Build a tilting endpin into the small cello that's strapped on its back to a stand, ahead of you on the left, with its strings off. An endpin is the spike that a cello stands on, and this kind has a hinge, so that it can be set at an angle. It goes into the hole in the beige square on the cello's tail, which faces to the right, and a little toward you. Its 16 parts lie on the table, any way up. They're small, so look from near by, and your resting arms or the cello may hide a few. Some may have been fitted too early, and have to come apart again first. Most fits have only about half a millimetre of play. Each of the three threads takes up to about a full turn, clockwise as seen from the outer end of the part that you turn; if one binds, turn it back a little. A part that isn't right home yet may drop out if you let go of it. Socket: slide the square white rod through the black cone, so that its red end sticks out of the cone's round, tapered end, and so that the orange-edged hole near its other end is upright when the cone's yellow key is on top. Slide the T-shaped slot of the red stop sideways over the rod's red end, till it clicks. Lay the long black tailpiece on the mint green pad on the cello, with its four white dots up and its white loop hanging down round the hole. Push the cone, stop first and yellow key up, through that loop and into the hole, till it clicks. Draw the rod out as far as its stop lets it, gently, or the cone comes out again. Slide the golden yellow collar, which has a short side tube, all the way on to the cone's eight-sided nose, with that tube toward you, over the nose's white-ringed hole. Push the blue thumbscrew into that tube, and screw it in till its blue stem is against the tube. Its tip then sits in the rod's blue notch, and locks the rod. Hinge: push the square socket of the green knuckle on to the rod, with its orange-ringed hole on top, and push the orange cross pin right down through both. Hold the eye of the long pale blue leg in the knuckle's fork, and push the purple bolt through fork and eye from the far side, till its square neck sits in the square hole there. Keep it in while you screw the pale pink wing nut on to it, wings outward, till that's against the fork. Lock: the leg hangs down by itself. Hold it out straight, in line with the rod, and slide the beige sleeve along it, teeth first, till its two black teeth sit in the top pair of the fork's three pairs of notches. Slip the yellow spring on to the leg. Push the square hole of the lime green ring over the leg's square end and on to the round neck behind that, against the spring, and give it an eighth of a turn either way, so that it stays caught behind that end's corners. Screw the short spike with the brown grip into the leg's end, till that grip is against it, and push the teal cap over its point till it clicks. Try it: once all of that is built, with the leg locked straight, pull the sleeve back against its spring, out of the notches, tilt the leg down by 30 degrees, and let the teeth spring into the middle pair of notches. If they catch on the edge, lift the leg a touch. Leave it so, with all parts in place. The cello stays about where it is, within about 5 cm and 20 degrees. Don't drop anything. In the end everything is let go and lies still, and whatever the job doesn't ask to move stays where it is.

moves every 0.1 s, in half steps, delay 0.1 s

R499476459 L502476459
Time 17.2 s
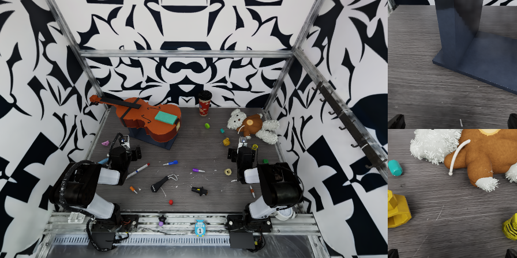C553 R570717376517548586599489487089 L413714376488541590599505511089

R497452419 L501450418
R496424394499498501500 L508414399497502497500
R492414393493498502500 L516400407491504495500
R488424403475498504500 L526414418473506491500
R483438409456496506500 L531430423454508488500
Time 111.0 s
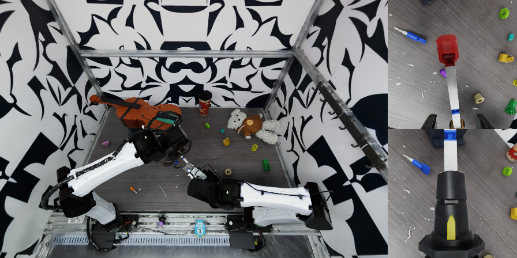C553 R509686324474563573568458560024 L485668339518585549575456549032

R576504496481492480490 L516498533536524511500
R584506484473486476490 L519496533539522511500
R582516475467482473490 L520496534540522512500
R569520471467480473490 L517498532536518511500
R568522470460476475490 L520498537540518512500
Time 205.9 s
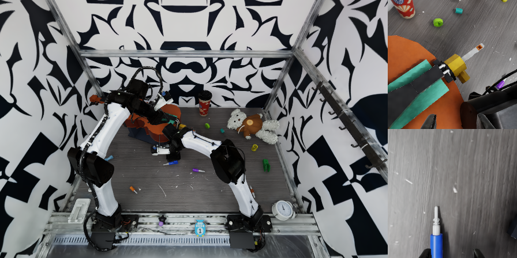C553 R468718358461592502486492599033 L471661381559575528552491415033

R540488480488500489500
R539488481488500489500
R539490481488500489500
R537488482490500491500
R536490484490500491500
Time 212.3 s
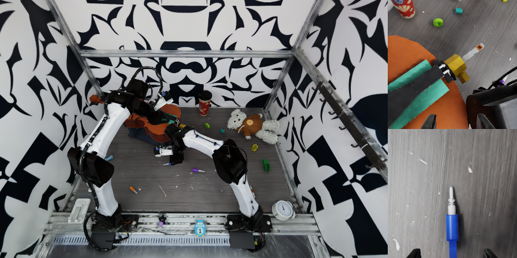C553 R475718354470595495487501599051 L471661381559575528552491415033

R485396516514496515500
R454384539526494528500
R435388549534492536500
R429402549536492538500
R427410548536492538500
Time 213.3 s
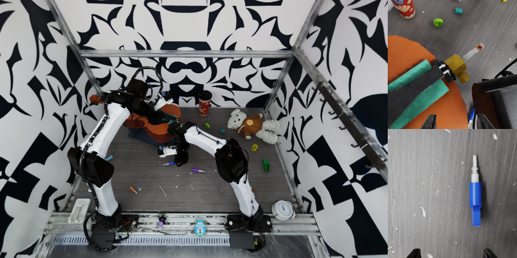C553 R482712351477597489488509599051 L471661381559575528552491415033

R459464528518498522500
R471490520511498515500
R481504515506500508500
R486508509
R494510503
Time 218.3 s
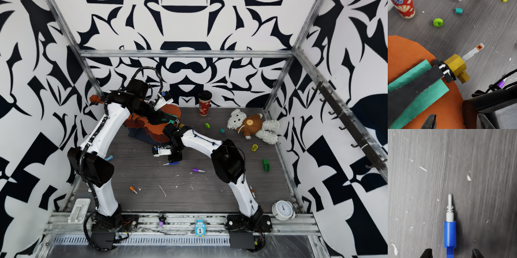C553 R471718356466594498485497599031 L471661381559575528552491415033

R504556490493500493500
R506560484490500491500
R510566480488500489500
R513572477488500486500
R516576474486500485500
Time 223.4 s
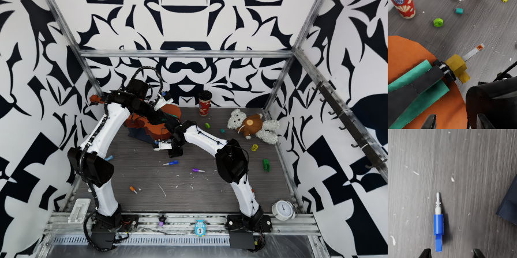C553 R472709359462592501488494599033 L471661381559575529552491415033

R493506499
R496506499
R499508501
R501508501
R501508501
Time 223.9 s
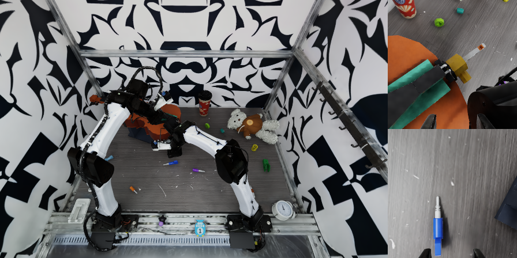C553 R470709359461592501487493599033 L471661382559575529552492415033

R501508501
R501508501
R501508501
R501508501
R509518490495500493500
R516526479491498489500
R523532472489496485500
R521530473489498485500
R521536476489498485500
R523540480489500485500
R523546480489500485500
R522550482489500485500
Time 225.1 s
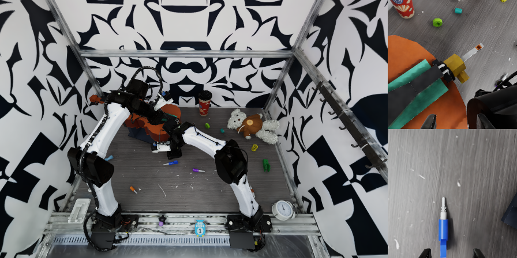C553 R470710357463593500485494599033 L471661381560575528552491415033

R520548483489500485500
R518546486491500486500
R516542488492500488500
R518534489494502489500
R517530491494502489500
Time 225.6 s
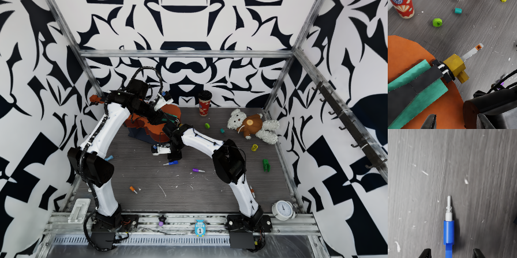C553 R471715356465594497484497599033 L471661381560575528552491415033

R517526491492502490500
R517524491492502490500
R517524491492502490500
R517524491492502490500
R517522491494502492500
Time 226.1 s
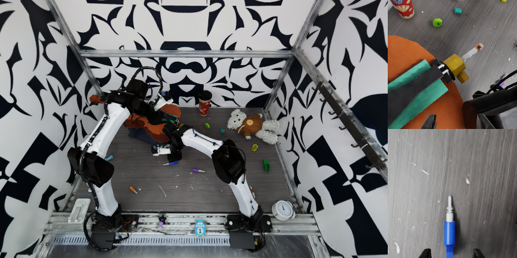C553 R471716356466594497484497599033 L471661381560575528552491415033

R515516492495502493500
R512508495497502494500
R510504495
R508504497
R507504495
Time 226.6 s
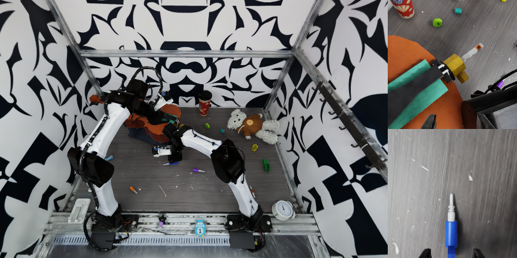C553 R472717355467594496484498599033 L471661381560575528552491415033

R507504495
R507504495
R507504495
R507502495
R507502495
R507502495
R507502495
R505502494
R505502494
R504520496
R503534494
R503538494
R504546493494500495500
R507554490493500493500
R508560488491500492500
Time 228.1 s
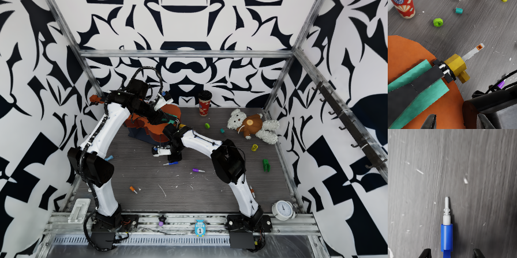C553 R471718356465594499485496599033 L471661381559575528552491415033

R506564487491500492500
R508568485490500491500
R508574483488500489500
R508578483487500488500
R509582481487500488500
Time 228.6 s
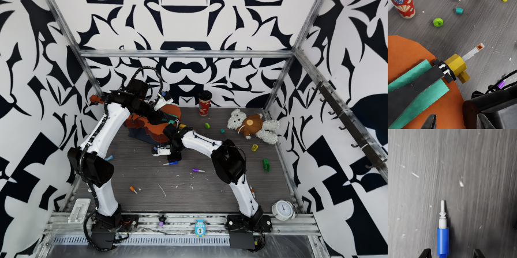C553 R470718357463593501486493599033 L471661381559575528552491415033

R507582480487498488500
R509582481487498488500
R510580480485498487500
R510580480485498487500
R510580480485498487500
R510580480485498487500
R510580480485498487467
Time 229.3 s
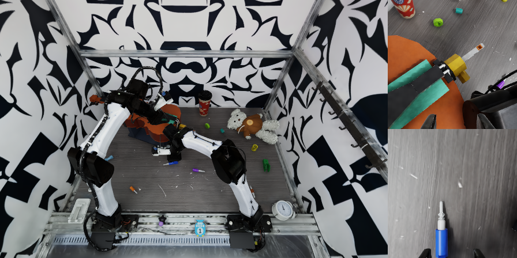C553 R470718358462593501486493599033 L471661381559575528552491415033

R512578478485498487467
R516576474484498485487
R517572472485498484500
R518568471484498485500
R521572471484498482500
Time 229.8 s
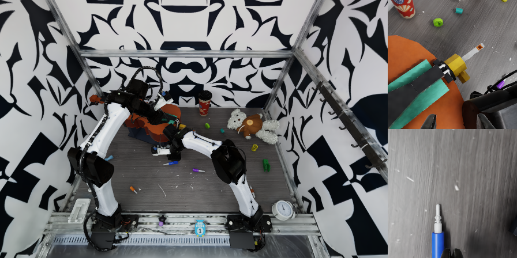C553 R469718358461592503486491599000 L471661381559575528552491415033

R520566472485498484500
R518564474485498484500
R517564472484498485500
R518564474485498484500
R517554475485498487500
R517554475485498487500
R517554475485498487500
R517554475485498487500
R517554475485498487533
R517552475485498487533
R517554475485498487522
R517554475485498487500
R517554475485498487500
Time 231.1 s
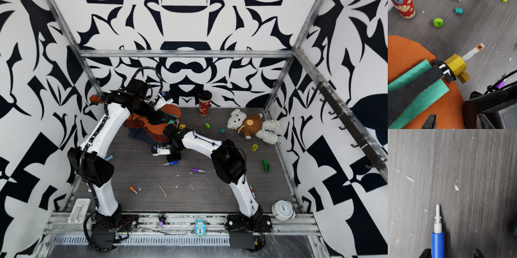C553 R469718358461592503486491599033 L471661381559575528552491415033

R517554475485498487500
R517552475485498487500
R517552475485498487500
R523532478485500487500
R532510480485500487500
R537490480485500487500
R543472479485500487500
R540484480485500487500
R533488481488500489500
R530490484491500492500
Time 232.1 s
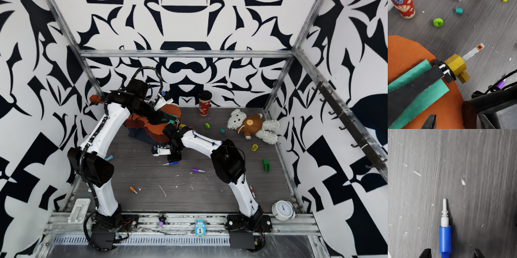C553 R470718357465593499486495599033 L471661381559575528552491415033

R529490486491500492500
R529490486491500492500
R529490486491500492500
R529490486491500492500
R525492487493500493500
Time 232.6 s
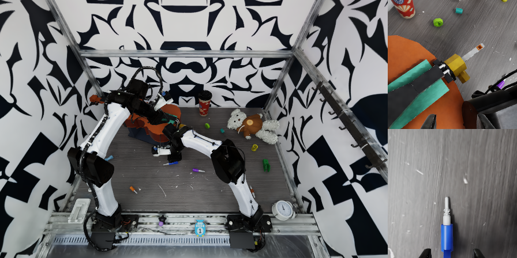C553 R471718356466594498486497599033 L471661381559575528552491415033

R522492490494500495500
R518492492496500496500
R515492495
R513494498
R508494500
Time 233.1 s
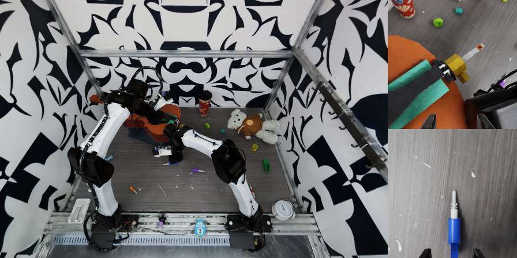C553 R473717355468595496485499599033 L471661381559575528552491415033

R507494501
R503496503
R502496504
R500496506
R500496506
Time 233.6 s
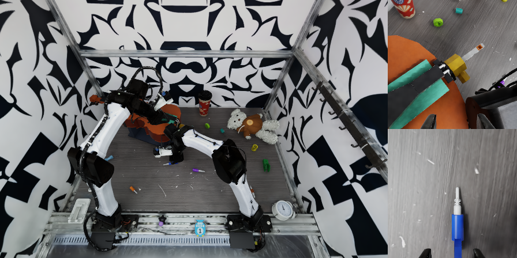C553 R474717354469595495485500599033 L471661381559575528552491415033

R502502504
R500508503500500500500
R500510503
R500508503
R499508504
R499508504
R500510503
R500510503
R499508504
R497504506
R497506506
R499506504
R499506504
R493522502
R487536499
R487540499
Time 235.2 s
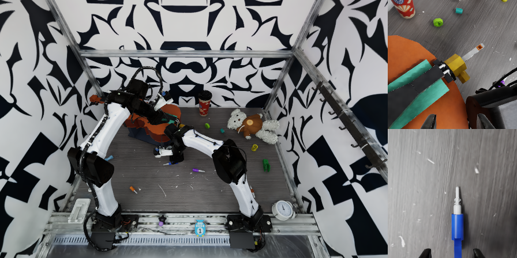C553 R474717354468595495484500599033 L471661381559575528552491415033

R487548496
R487556494
R487560494
R487564491494500495500
R487562491496498496500
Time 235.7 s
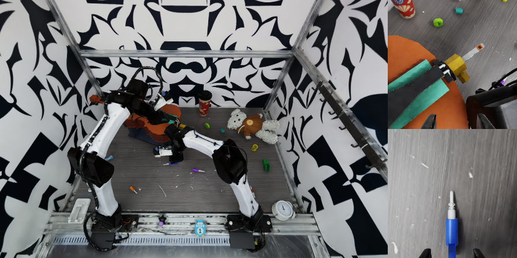C553 R473718355465594498485497599033 L471661381559575528552491415033

R485562489496500496500
R487568488494500495500
R500500500500500500500
R500500500
R500496497
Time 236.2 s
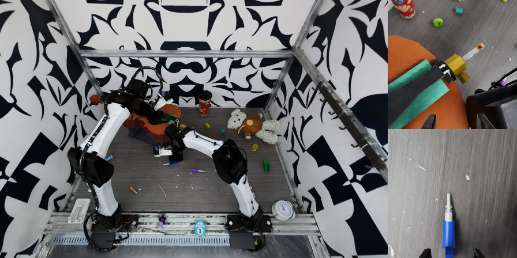C553 R472718356464593499485495599033 L471661381559575528552491415033

R503502494
R501496496
R501496493
R501494493
R502494491
R501492490
R502492489
R502490489
R501488487
R501486487
R501484487
R501484487497500497519
R501484487497500497519
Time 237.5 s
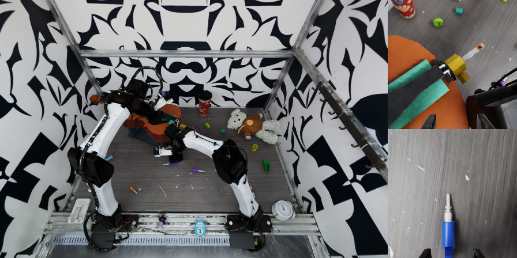C553 R472718356464593499485495599037 L471661381559575528552491415033

R499484489497500497510
R498486490
R495486490
R493486493
R485484502504500504500
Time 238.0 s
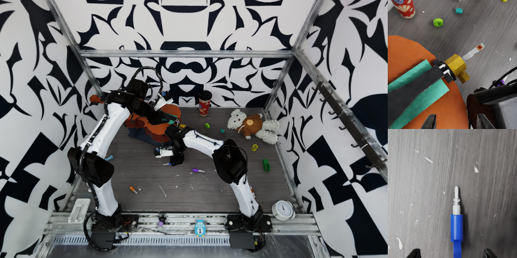C553 R477721353471595492485503599051 L471661381559575528552491415033

R450446522521498522500
R437398540531496531500
R443376543531496531500
R454362542530498530500
R471364535525498526500
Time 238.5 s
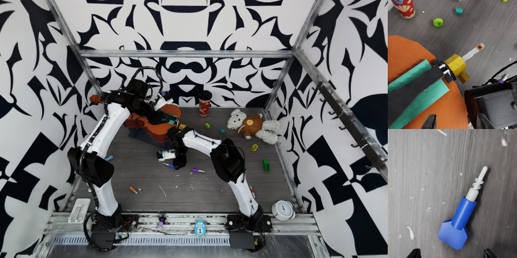C553 R479721351475596488486509599051 L471661381559575528552491415033

R479396527519498520500
R477424522518498516500
R477446522518498516500
R474452525519498517500
R472452528521498519500
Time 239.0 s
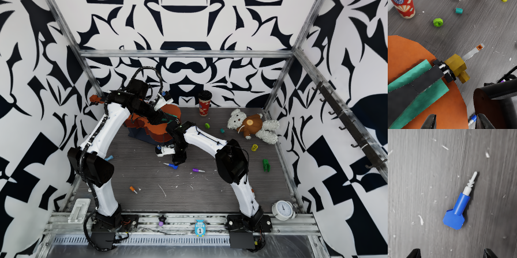C553 R479712351474596489486507599051 L471661381559575528552491415033

R472452528519498520500
R473454527519498517500
R476464524516498515500
R480480519512498511500
R485492514506498505500
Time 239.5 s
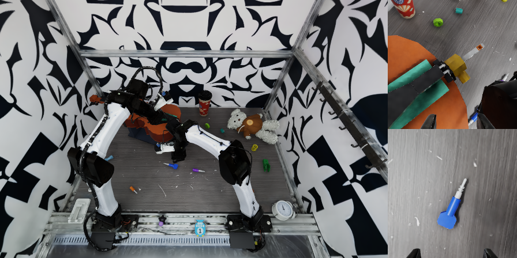C553 R477707353468595495486500599051 L471661381559575528552491415033

R493500507
R497502503
R500508500
R503510497
R503508497
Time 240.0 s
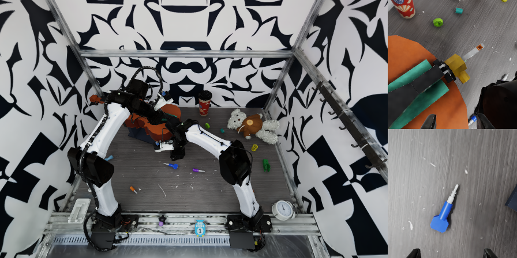C553 R475705355465594498485497599051 L471661381559575528552491415033

R501508499
R503508497
R501508499
R503510497
R503508497
R503508497
R503508497
R501508499
R500506500
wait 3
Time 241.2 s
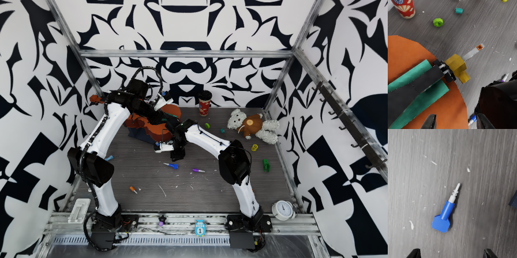C553 R476706355467594496485498599051 L471661381559575528552491415033

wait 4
R498510496500514506493
R494518492501528511493
R497526489501540517500
R492508490504546522500
R483488498510550531500
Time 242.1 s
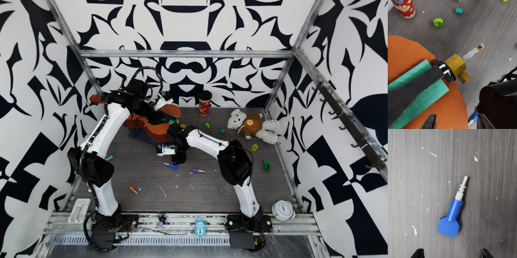C553 R478715352467594496497503600045 L471661381559575528552491415033

R476482503512550535500
R476478508511538529500
R474482514511528523500
R474484517511518521500
R478490510509514517500
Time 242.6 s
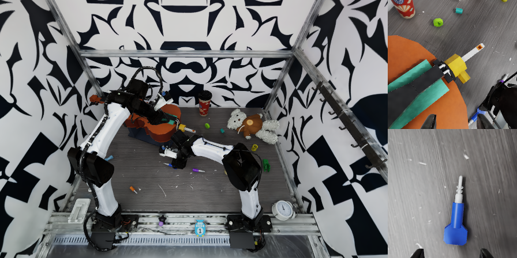C553 R477718350458591506519503598045 L471661381559575528552491415033

R483492504508512512500
R483490504508510512500
R483492504508508512500
R487496502506508511500
R489492503508506510500
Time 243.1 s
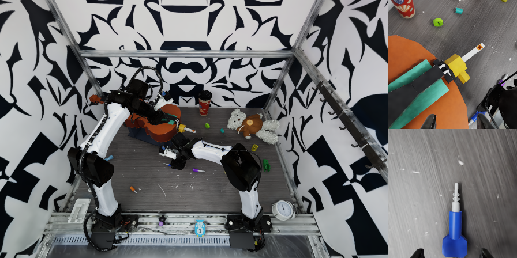C553 R476720351455589509525503597045 L471661381559575528552491415033

R489490501506504508500
R490486502507504507500
R492486500506502505500
R494488500506502505500
R494488500506502505500
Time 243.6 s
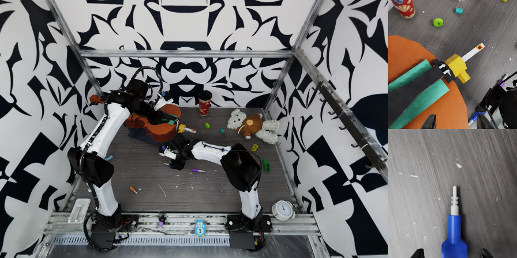C553 R475721351454588510527503596045 L471661381559575528552491415033

R496488499506502505500
R496484502504502504500
R494482503504500504500
R496486504
R497494503
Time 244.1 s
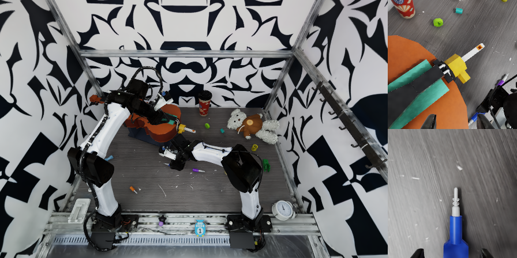C553 R475720351452587512527501596045 L471661381559575528552491415033

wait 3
R493514505
R486528506503500500500
R485530508
R485542505
R489554503
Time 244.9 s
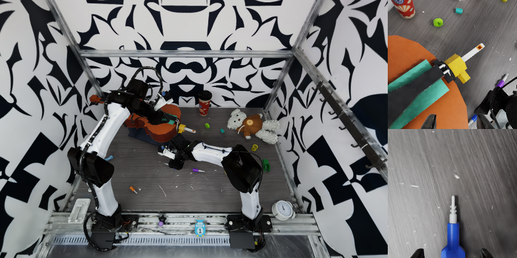C553 R473719352450585515527499596045 L471661381559575528552491415033

R492558503497502494500
R496554502495502493500
R494548500496502496500
R494546500496502496500
R494546500496502496500
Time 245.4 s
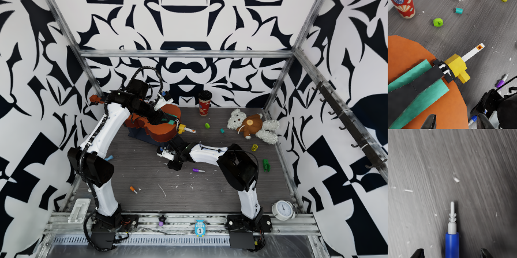C553 R471723353450585516527498596045 L471661381559575528552491415033

R496548499496502496500
R499542499496502496500
R499538499496502496500
R503536497494500495500
R504538496494500495500
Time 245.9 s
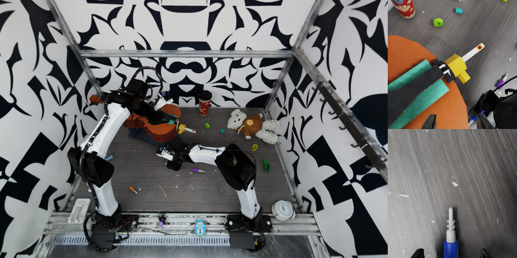C553 R470724353450585516528498596045 L471661381559575528552491415033

R504536496494500495500
R504536496494500495500
R504530496494500495460
R503518497497500497460
R500504497499500499477
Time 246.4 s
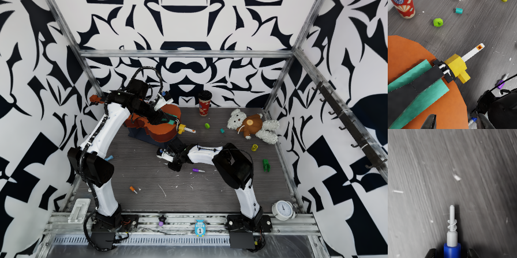C553 R470729353452586514528499596018 L471661381559575528552491415033

R499502499500500500488
R499502499500500500488
R499502499500500500488
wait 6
R503472497 L475504486496504486500
R504442498 L449510470494506473500
R503440497 L452504470494508473500
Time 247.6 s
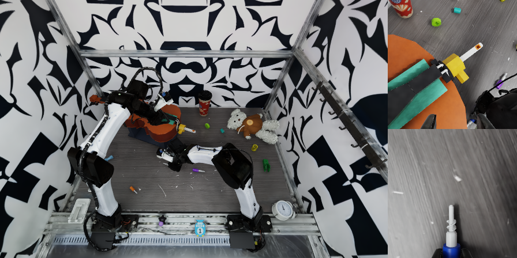C553 R470729353452587514528500596013 L470663380561575526551488415033

R515418489499514499490 L449480467505508467500
R530402479496526499490 L463466461512512460500
R533402478497528500490 L471474455509512463500
R544410472494536500490 L482470473511510473500
R561430466493544496490 L499470489513510482500
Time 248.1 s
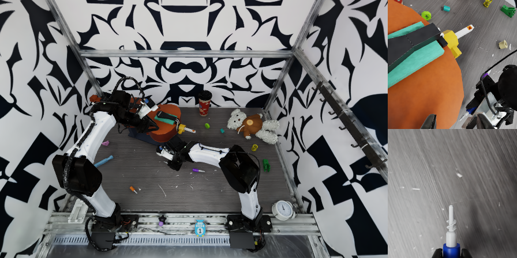C553 R472718350455588516537502593013 L459666373573564522548475416033

R576450455488552492490 L507476493511508488500
R580454453490554493490 L505482491507506493500
R579456461491558498490 L502484491505504494500
R578458468493560499490 L501484493505504494500
R571462475496560499490 L500486492504502496500
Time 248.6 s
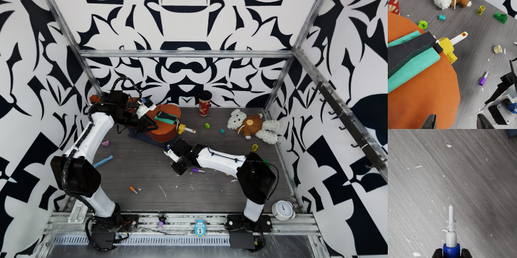C553 R483711342463590522561506579013 L459664373577560522544475414033

R564462480497560500490 L498490496
R556462489499560501490 L497494497
R549462496499560501490
R540458506500562503490 L497502503
R533456514503562503490
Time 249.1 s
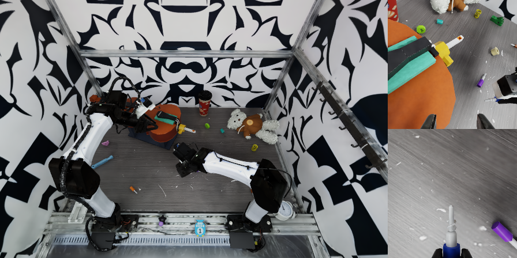C553 R490707338472591530584509553013 L459662372578558522543476413033

R517442523507562507490
R506436532509560508490
R495440541509560508490
R492450544509560505490
R486458549509560505490
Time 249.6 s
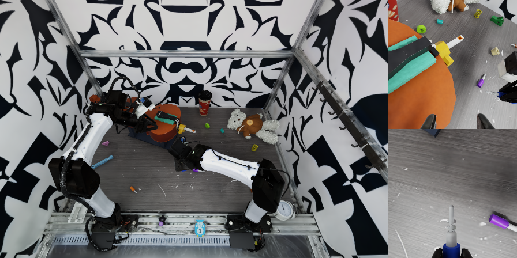C553 R488698342478589540597513522013 L459662372578558522543476413033

R483458549509560505490
R480456555512560508490
R483458558512560508490
R493462561513558506490
R502466561513552506490
